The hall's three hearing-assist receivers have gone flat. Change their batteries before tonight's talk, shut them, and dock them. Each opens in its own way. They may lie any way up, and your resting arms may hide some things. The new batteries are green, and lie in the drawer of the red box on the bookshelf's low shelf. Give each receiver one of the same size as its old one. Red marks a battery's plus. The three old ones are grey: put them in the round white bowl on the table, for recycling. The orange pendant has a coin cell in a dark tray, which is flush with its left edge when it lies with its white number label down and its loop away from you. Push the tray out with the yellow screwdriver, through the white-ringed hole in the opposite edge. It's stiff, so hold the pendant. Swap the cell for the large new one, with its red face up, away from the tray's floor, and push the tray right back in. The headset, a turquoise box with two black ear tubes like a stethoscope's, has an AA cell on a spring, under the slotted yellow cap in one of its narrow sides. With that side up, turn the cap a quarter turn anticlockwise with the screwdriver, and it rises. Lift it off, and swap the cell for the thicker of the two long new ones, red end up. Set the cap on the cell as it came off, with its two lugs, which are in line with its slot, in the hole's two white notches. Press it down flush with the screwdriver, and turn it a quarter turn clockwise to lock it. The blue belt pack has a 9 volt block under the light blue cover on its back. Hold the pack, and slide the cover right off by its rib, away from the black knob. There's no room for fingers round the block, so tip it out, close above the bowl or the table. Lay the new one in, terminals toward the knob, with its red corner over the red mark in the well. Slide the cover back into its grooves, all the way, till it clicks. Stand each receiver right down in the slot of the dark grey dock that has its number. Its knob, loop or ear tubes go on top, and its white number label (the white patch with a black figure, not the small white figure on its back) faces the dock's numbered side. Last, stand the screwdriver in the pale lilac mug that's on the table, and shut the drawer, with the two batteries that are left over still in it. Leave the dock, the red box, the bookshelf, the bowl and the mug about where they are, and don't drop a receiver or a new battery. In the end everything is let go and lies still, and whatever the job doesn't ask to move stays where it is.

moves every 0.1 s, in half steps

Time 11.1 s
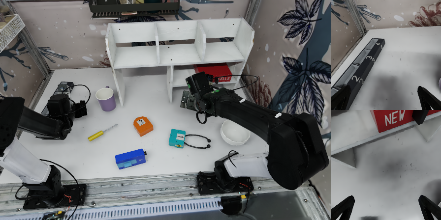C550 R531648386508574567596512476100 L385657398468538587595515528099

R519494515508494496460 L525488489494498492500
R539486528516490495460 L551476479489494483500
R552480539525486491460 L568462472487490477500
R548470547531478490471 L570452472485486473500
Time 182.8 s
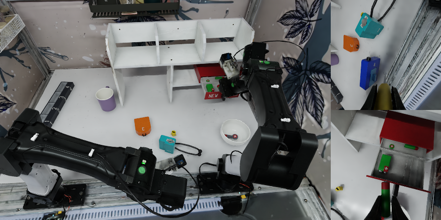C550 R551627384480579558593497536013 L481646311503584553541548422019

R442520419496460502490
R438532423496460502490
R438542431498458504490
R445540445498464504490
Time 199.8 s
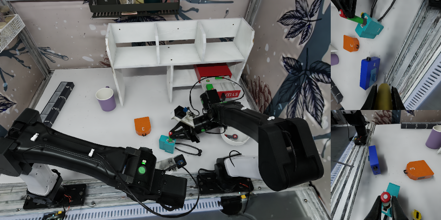C550 R500650347411545492494505600013 L482646311503584553541548422019

R500510508490502495490
R499510510490502495490
R499512510490502495490
R499510512490502495490
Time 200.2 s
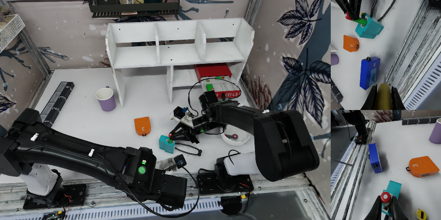C550 R500653347412546490494510599013 L482646311503584553541548422019

R499504512494502496490
R499506512492502496490
R499506514492502496490
R499504514494502496490
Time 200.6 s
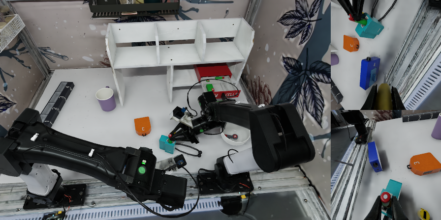C550 R500655348412547488494515599013 L482646311503584553541548422019

R499506514492502496490
R497506514492502496490
R497504514494502496490
R499500512
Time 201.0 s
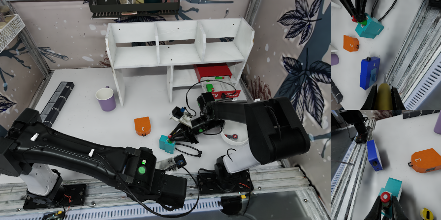C550 R500657348413547485494521598013 L482646311503584553541548422019

R499494512
R499494512
R499494512
R499494512
R500496508
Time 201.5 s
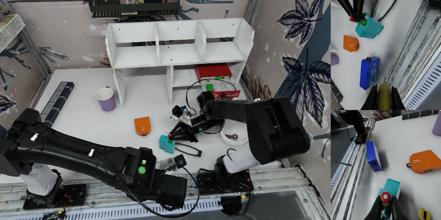C550 R500656349413547486495520598013 L482646311503584553541548422019

R500500504
hold
hold
hold
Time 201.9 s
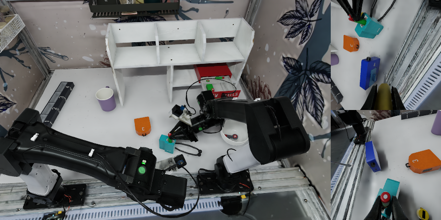C550 R500656350413548486496520598013 L482646311503584553541548422019

hold
hold
hold
hold
R500500500500500502518
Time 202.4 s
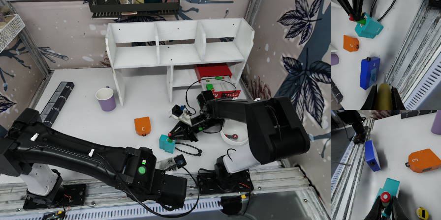C550 R500656350413548486496520598013 L482646311503584553541548422019

R500500500500500502518
R500500500500498502515
hold
hold
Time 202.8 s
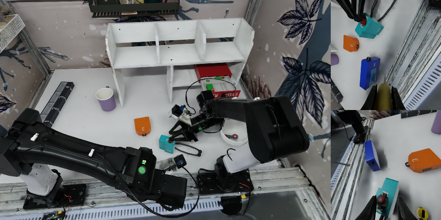C550 R500656350414548486496521598029 L482646311503584553541548422019

hold
hold
hold
R504480498
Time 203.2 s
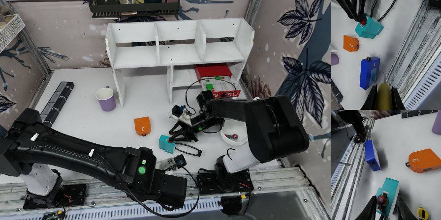C550 R500656350414548486495520598029 L482646311503584553541548422019

R510462501
R514446501
R516440497
R511460491498500496500
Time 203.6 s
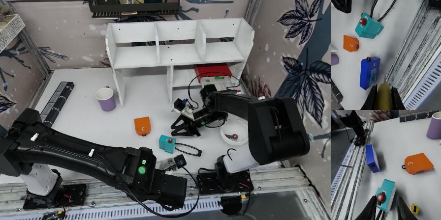C550 R502649352413548487496518598029 L482646311503584553541548422019

R505482488496500492500
R506502498497504476505
R509516513500508462505
R513520525503512450500
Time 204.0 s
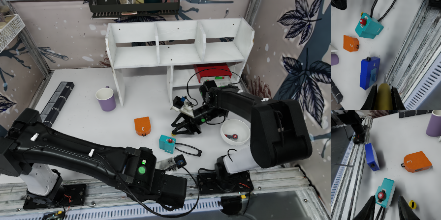C550 R502648353418556488498519598033 L482646311503584553541548422019

R516526531503516444500
R520530535503520442500
R522532535505522440500
R524536537503522438500
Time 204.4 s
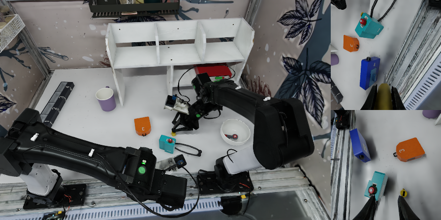C550 R503650357434575494507515599033 L482646311503584553541548422019

R524540539503524438500
R522554539503524438500
R520560535505524442500
R516548529507520454500
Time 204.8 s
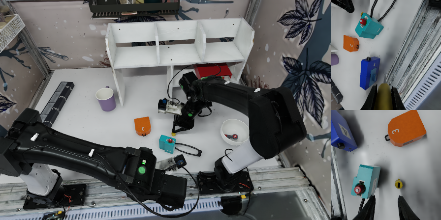C550 R504657360454589495516513598033 L482646311503584553541548422019

R514540533510518462500
R508530536512516471500
R502530534512514473500
R500524530511512479500
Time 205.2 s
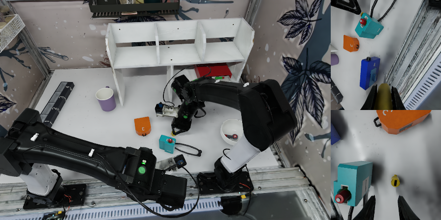C550 R506664361471596497523510597033 L482646311503584553541548422019

R501518526511510483500
R501514526513510485500
R499516526511508485500
R497518524511508485500
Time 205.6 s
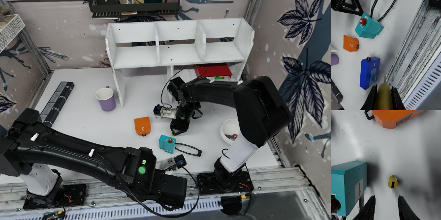C550 R506667363478597498525507596033 L482646311503584553541548422019

R497518524511508485500
R497510522511508489500
R497504522510506493500
R497500520510506495500
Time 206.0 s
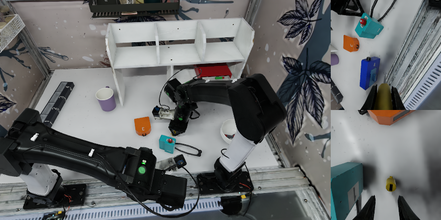C550 R506668364482598499527505596033 L482646311503584553541548422019

R497500518508504496500
R497500516508504496500
R497500514508504496500
R497500512508504498500
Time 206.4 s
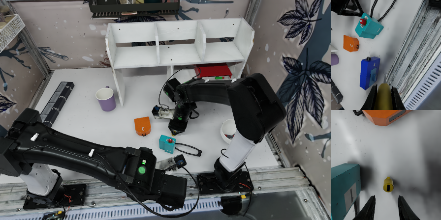C550 R506668365483599502528503596033 L482646311503584553541548422019

R498500508
R500500506
hold
hold
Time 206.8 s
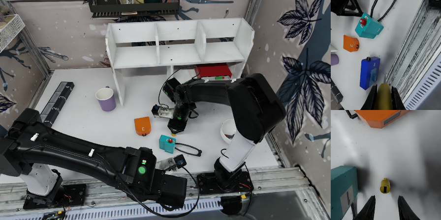C550 R506668366484599504529501596033 L482646311503584553541548422019

hold
R500500496
R500500496
R502500496
hold
hold
R502500496
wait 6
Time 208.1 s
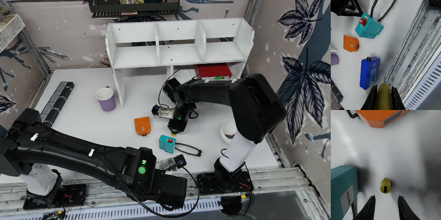C550 R506668366484599504529501596033 L482646311503584553541548422019

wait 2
R498510500
R496518500498502500500
R496526500
R492526504500504500500
R492528504
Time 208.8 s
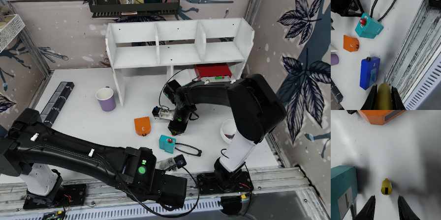C550 R506670365484599504530501595033 L482646311503584553541548422019

R492530504500506498500
R492530506500506498500
R494530506498506498500
R496524506
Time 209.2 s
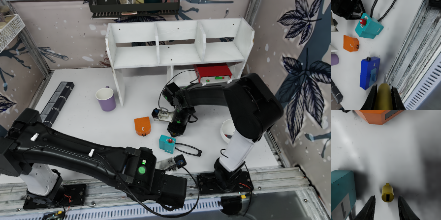C550 R505673365483599504531501595033 L482646311503584553541548422019

R496518506
R498514504
R498514504
R498514502
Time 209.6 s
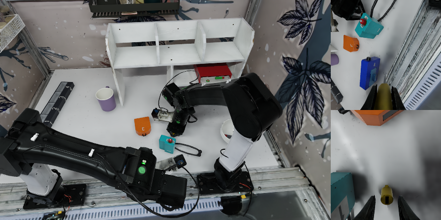C550 R505674366483598505532501595033 L482646311503584553541548422019

R500514502
R500510502
R500506502
hold
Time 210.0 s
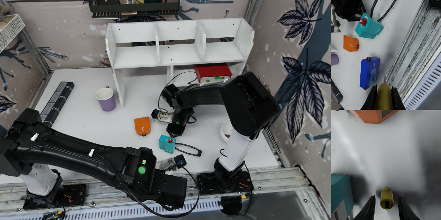C550 R505675366484599504533502594033 L482646311503584553541548422019

hold
hold
hold
hold
R500500500500500500479
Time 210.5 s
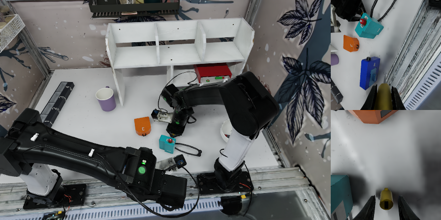C550 R505676366484599504533501594029 L482646311503584553541548422019

R500500500500500500479
R500498500500500500488
R500500500500500500494
R500500500500500500494
R500498500500500500495
R500468498500500500505
R500436496
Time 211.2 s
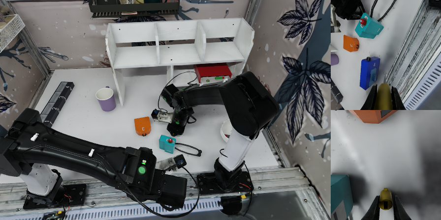C550 R505675366485599504533501594018 L482646311503584553541548422019

R501392488504504500500
R501356480508508500500
R500358458506510500500
R505378440500510498500
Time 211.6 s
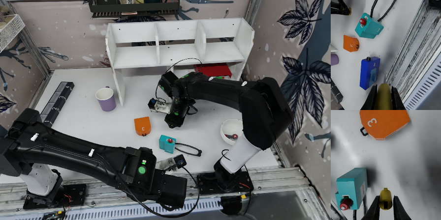C550 R502656363482598509534497594018 L482646311503584553541548422019

R506434428494508496500
R506472430492506494500
R501490442492504496500
R501498454496504498500
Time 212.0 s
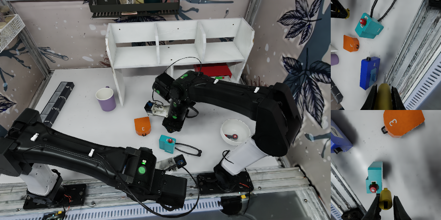C550 R501651353485599506534500594018 L482646311503584553541548422019

R502498464
R502496472
R501492480
R503498488500504502500
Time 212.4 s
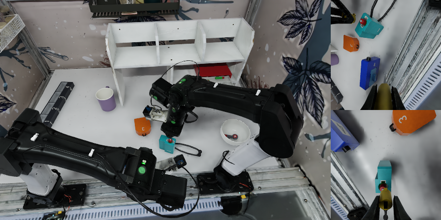C550 R500652349485599505534501594018 L482646311503584553541548422019

R504504492
R506508494
R502510498
hold
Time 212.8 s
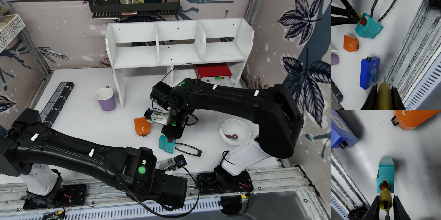C550 R501654347487599503535501594018 L482646311503584553541548422019

R496496502504500506500
R496492504504500506500
R496492502504500504500
R498492502
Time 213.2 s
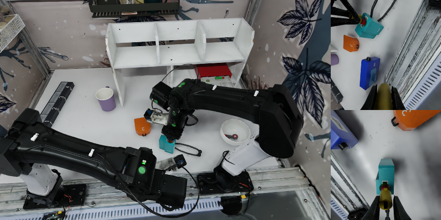C550 R501654348487599504535501594018 L482646311503584553541548422019

R498492502
R498492502
R500494502
hold
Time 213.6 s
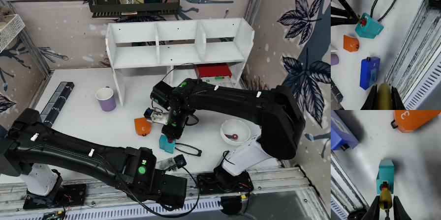C550 R500653348485599505535501594018 L482646311503584553541548422019

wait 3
R500504498
R498506498
R498510498
R496510498
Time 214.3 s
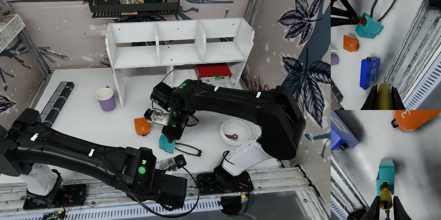C550 R500654347485599505535501594018 L482646311503584553541548422019

R498512500
R498512500
R498508502
R496504502
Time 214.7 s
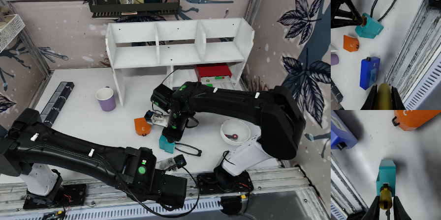C550 R501656347485599505535501594018 L482646311503584553541548422019

R496502502
hold
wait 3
R500506500
R500510500
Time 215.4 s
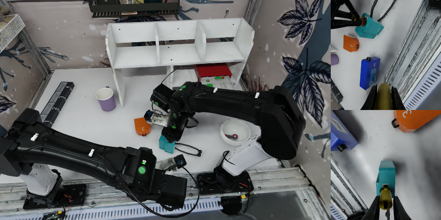C550 R500656348484599505535500594018 L482646311503584553541548422019

R500514500
R500516500
R500516500
R498518500
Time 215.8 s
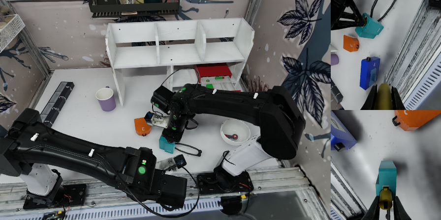C550 R500658347485599505535500594018 L482646311503584553541548422019

R498512502
R498508502
R498504502
R498504500
R498504500
R498504500
hold
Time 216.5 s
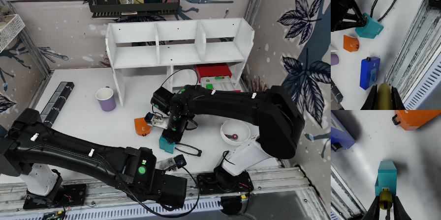C550 R500659347485599505535500594018 L482646311503584553541548422019

hold
hold
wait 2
R500498500
R500496500
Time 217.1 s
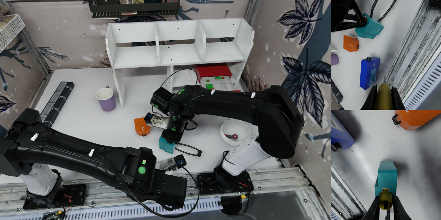C550 R500659347485599505535500594018 L482646311503584553541548422019

R500496500500498502514
R500496500500498502514
R500496500500498500510
hold
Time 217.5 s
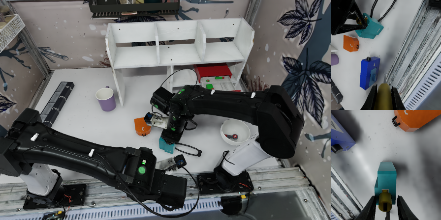C550 R500659348485599506535500594031 L482646311503584553541548422019

R502498498
R502498498
R502498498
R502498498
R502470498
R502442498
R504442500498500506500 L509484525496490494490
R508460500495502510500 L517470549491478485490
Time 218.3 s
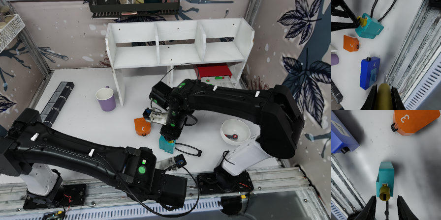C550 R499653348484598505535501594031 L482646312503585553542547423019

R514482495496502508500 L519468549491478485490
R526488493489506517500 L523460557489474483490
R535488490482506529500 L523458553487474481490
R533492490484506527500 L518466539489480485490
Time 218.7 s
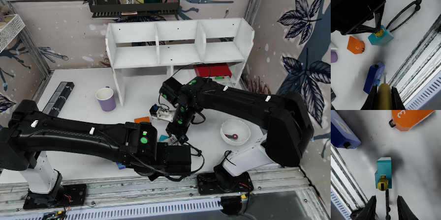C550 R504652348476597501540509591031 L486639322505586550557539428019

R529490486482504533500 L517468547487476485490
R525492479480500539500 L519470551485472487490
R523494481482500533500 L518476541487476489490
R523496479482500537500 L519478547487474485490
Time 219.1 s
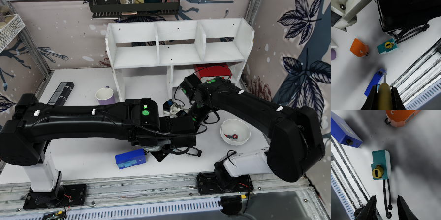C550 R510651348462592495542522588031 L489633331506588547569530434019

R521502473480496543500 L517480549485472485490
R533514476475502547500 L525480557483466481490
R533518474475500551500 L529480564483462479490
R513508475484494541500 L518492541485472485490
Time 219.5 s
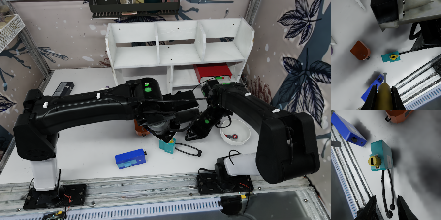C550 R518655347445583489543540581031 L493629341507590543582519446019

R505506474488492537500 L516500531485476487490
R501502476492492534500 L517504527485478487490
R507506478488498531500 L520502531487478485490
R503502482489498523500 L517502525489482487490
